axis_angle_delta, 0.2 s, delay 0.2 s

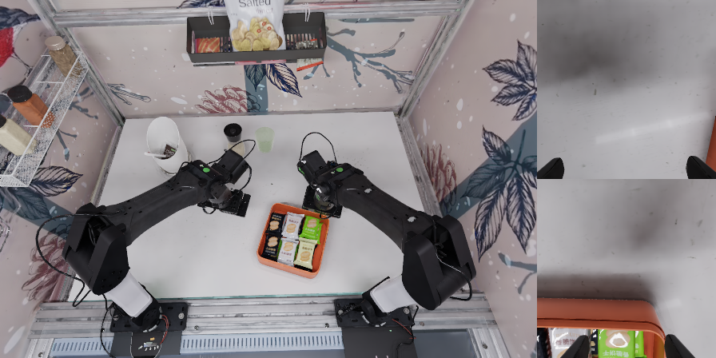R 277 -181 99, 25 -5 -97, -30 -95 -3, 56. L 288 96 100, 23 -3 -97, -27 -96 -3, 90. Camera -91 -34 866, 52 1 -85, -2 -100 -2

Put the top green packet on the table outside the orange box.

right position: -2.0 2.1 -0.1; rotation: 0.16 0.99 -0.04 10.0; gripper: 5.5
left position: -2.1 -2.3 -0.2; rotation: 0.20 0.97 -0.15 10.5
